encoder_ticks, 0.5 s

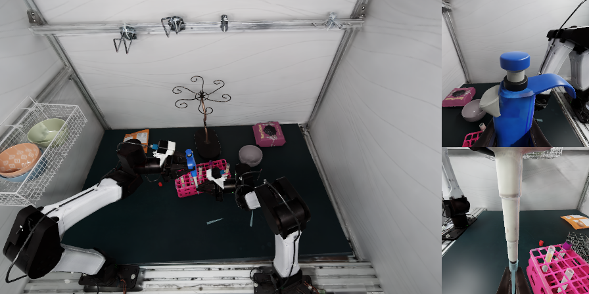R joints 24 111 43 61 -70 -6, 290 4 141, -10 99 -5, 100 9 -1, 7. L joints -24 82 53 26 60 7, 291 19 301, 10 -99 -2, -99 -10 -6, 32. Camera -112 -110 876, 64 5 -77, 6 -100 -1
2327,3308,2542,2742,1249,1982,7,1775,2977,2646,2339,2728,2124,32

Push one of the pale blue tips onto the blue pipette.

2325,3308,2544,2743,1244,1980,26,1775,2983,2650,2344,2734,2124,0
